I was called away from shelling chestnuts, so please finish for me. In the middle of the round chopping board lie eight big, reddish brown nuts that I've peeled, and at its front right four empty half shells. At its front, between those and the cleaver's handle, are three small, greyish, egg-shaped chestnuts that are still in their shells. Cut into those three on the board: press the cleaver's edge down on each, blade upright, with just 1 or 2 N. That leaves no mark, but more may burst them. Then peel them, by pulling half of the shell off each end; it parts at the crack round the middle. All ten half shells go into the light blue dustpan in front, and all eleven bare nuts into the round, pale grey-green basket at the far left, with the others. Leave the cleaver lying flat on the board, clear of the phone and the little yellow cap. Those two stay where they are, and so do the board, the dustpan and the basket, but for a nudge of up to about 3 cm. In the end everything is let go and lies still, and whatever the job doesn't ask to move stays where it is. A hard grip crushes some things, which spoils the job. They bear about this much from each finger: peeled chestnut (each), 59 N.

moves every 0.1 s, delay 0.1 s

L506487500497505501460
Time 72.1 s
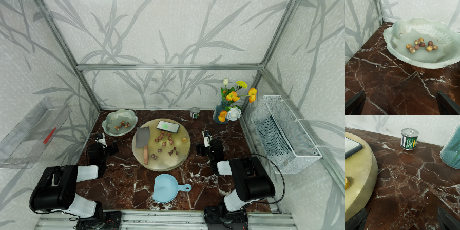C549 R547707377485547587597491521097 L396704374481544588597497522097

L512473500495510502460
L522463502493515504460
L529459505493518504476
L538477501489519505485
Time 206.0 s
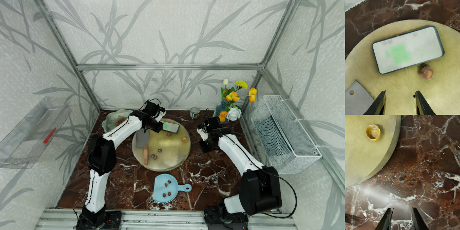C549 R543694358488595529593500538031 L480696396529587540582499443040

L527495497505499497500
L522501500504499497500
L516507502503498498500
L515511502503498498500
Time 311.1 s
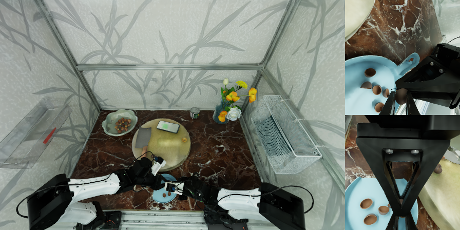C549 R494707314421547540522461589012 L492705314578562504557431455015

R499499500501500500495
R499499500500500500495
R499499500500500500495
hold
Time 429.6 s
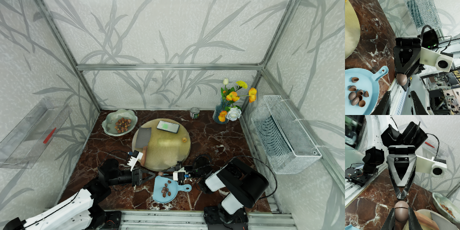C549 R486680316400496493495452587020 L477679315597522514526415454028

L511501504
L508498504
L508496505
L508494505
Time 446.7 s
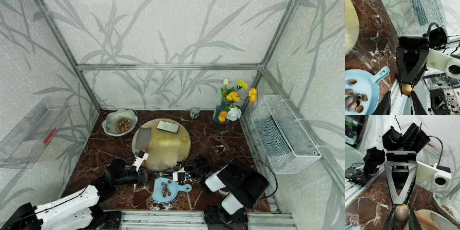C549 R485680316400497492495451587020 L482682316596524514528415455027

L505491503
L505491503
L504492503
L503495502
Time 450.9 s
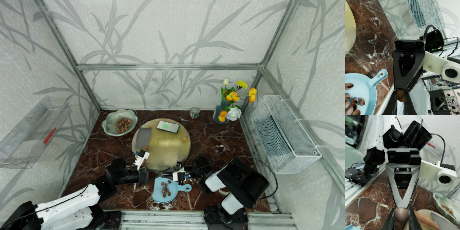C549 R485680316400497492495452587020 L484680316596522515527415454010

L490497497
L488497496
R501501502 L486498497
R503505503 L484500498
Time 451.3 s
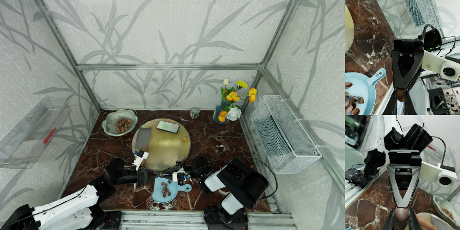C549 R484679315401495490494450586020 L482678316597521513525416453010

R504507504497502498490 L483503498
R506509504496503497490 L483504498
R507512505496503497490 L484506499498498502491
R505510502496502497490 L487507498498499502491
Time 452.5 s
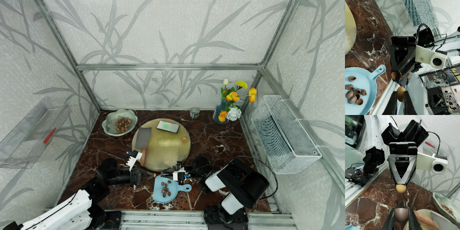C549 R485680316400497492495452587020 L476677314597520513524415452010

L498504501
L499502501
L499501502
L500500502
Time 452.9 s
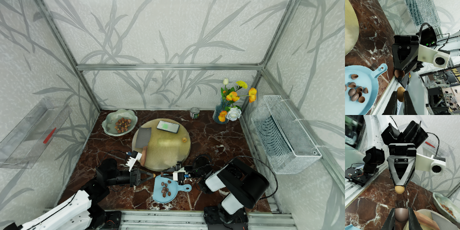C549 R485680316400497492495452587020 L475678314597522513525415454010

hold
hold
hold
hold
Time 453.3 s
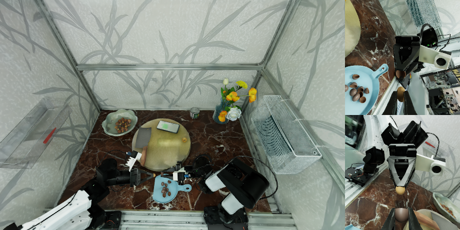C549 R485680316400497492495452587020 L475678315597522514526415454010

hold
L492504511501499503491
L485509523502497506491
L478510532502497509491
L478505532504499510491
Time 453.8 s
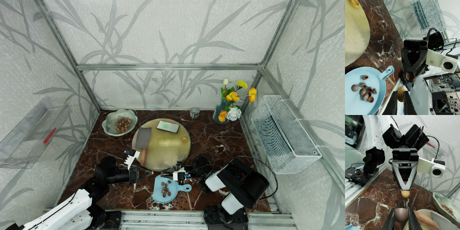C549 R485680316400497492495452587020 L470682322594528520534417456010

R504509499501500493490 L479499530505501510491
R507519499502500485490 L479499528505502510491
R511527499503499479490 L479502527504502510491
R513536500502499475490 L478504527503502510491
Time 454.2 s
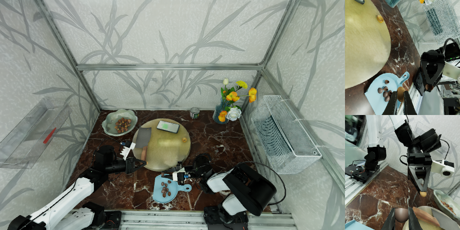C549 R487682316400505494493450586020 L462683334589537527545423455010

R512544501500499472490 L478504528503502510491
R512547499499498471490 L478503529503501510491
R513546498499498471490 L478502529503501510491
R513543498501499472490 L477503529503500510491
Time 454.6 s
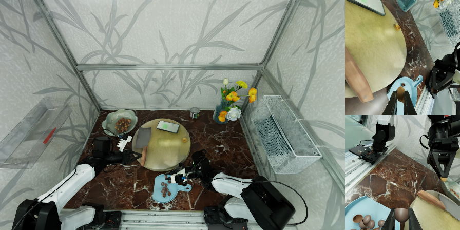C549 R490691316404527494481453586020 L455684344584545530554429455010

R512541498502499472490 L476504532503499511491
R511538498503498473490 L475505533503498511491
R508537498503498473490 L475505534503498512491
R507537499503498473490 L474505534502498512491
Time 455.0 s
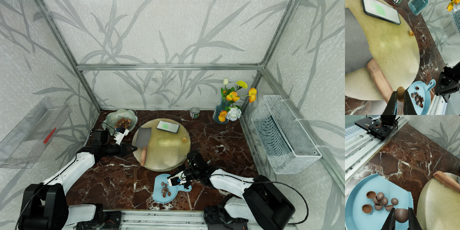C549 R493703316414551495470460587020 L447686355578552534562437454010

R507536499503498473490 L474505535502498512491
R506533502504498474490 L474506535502497512491
R505521503503499482490 L474507534502497511491
R503511503503499490490 L473507534501496511491
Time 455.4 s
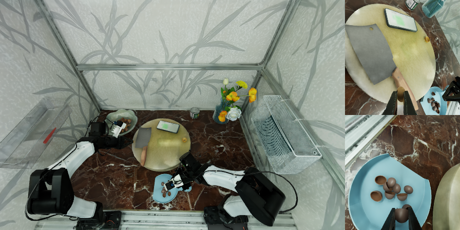C549 R495714315431572494459468586020 L439687367570560539571446455010

R502502503502499496490 L473506536501496511491
R498498502502498498490 L473506536501496512491
R497497501501497500490 L473506536502496512491
R496496501501497500490 L472507536501496511491
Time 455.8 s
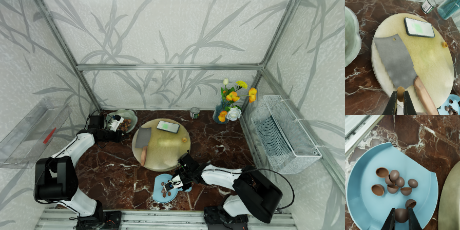C549 R496717315437577495458470586020 L430689380560567544580458456010

R496496501501498501514 L471508536501495511491
R497498500500498501508 L471508536501495511491
R499499498500499500505 L472508536501495511491
R499499498 L472508536501495511491
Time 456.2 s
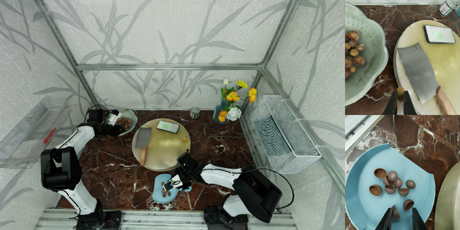C549 R495716316436577496457469585029 L423691390551571548585467459010

L472508537501495511491
L471509536500495511491
R501487501 L471509536500495511491
R503476501 L470509536500495511491
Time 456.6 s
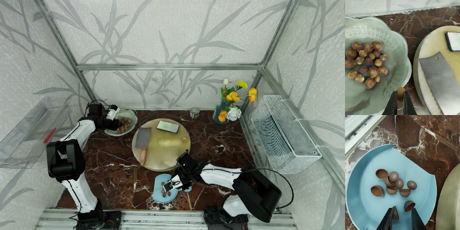C549 R495716315437577494456470584028 L413692404539575554591480463010

R506465501 L470510535500495511491
R509461500 L470512535500495512491
R516465498 L472517534500495511491
R521470496497500499500 L472521532500494511491
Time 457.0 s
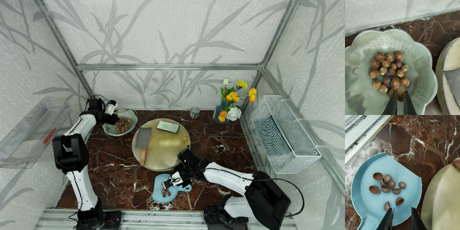C549 R495705317435576497456466583028 L406694414528577557593491466010

R525474494496499498500 L479531522500494511491
R527474493496499498500 L485538514500494511491
R528474493496498499500 L491529508501496508491
R530475492496498499500 L496521506501497505491
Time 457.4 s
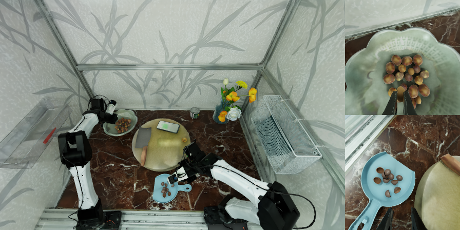C549 R502695318435576498458466584028 L400701420517579559596501471010

R530476492497497499500 L498513505
R528477490497497499500 L501509505
R520484489497497500500 L503510503
R512492488497497500500 L504510502
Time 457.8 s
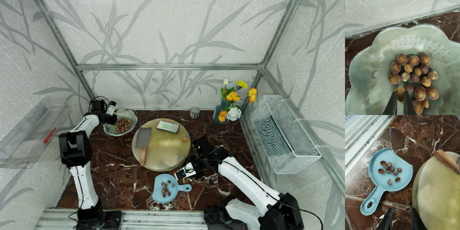C549 R511686319436577498458467584028 L398702421512579561596506473010

R506498489497497500500 L504511501
R503499493497498501500 L504518500494501499491
R501498496 L503521499491500499491
R501498497 L502519499490500499491
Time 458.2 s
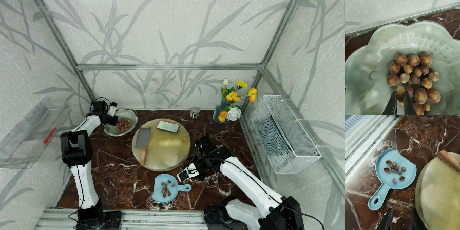C549 R512686317437577495455469584028 L398708422513581557596504472010

R500498498 L501508499493500499491
R500498498 L500501498494500499491
R500498499 L500499499495500499491
L500501499495500499491
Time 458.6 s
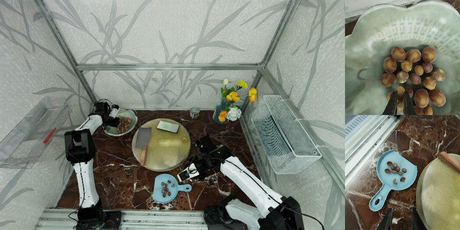C549 R512686317436576494455470584028 L399712422513584552596502472010

L500504498494500499491
L500506496493500499491
L500505497493500499491
L501502497495500499491
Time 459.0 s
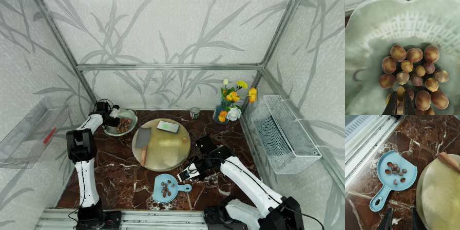C549 R512686317436576494456470584028 L399716422514587548596500472010

L501498497496500500491
L501496497
L501494499498500500519
L500494500499500500519
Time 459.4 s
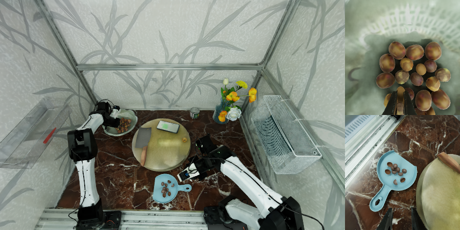C549 R512686317435576494456469584028 L399717421514588545596499472011

L500494500499500499516
L500496499
L500498499
hold
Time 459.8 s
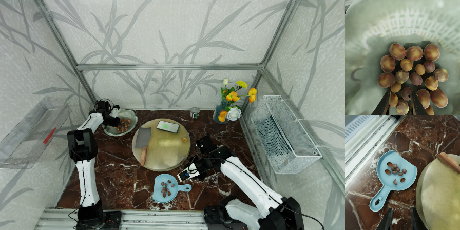C549 R512686317435576494456469584028 L399715421514588545596499472028

hold
hold
hold
hold
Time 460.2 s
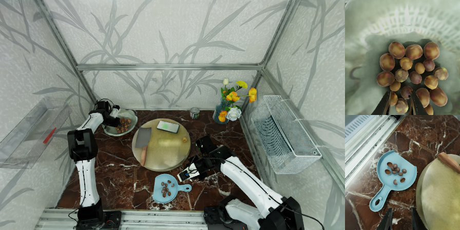C549 R512686317435576494456469584028 L399715421514589544596499472028

L501476496
L501454492
L502448482
L503447474
L503449467
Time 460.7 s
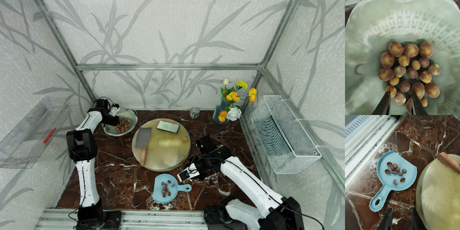C549 R512686317435576494456469584028 L399708418515589542596498472028

L503454465
L502468475
L501480484
L499489491
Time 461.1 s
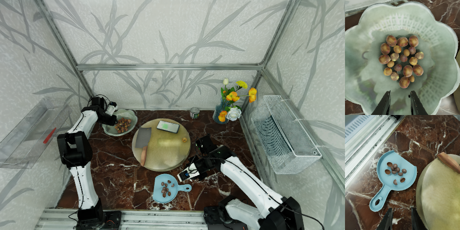C549 R512686317435576494456469584028 L401698411515589544596498472028

L499492493
L499492493
L499491493
L499490495
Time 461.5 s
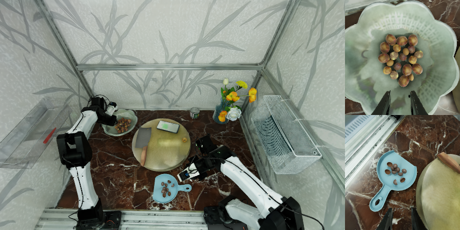C549 R512686317435576494456469584028 L401699410515589543596497472028

L498488498
L498490500
L498496500
L499502500
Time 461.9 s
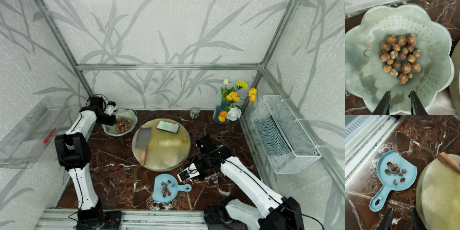C549 R512686317435576494456469584028 L401696409515588545596498472028

L499504500
L500504500
L500502501
L500502501
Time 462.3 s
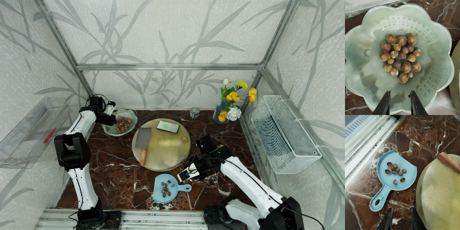C549 R512686317435576494456469584028 L400696409515588544596498472028

L500502501
L500502501
L500502501
L500502501
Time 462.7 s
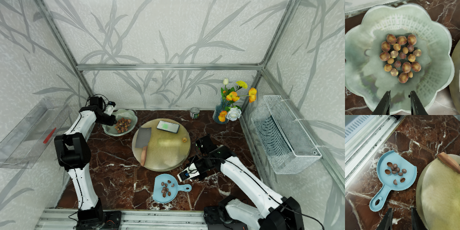C549 R512686317435576494456469584028 L400696409515588544596498472028

L500502501
L500502501
L500502501
hold
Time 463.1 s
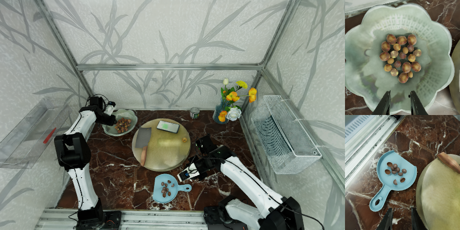C549 R512686317435576494456469584028 L400696409515588544596498472028

hold
hold
hold
hold
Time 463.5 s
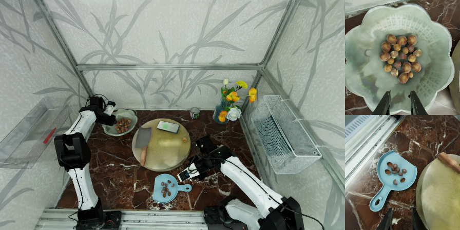C549 R512686317435576494456469584028 L400696409515588545596498472028

done
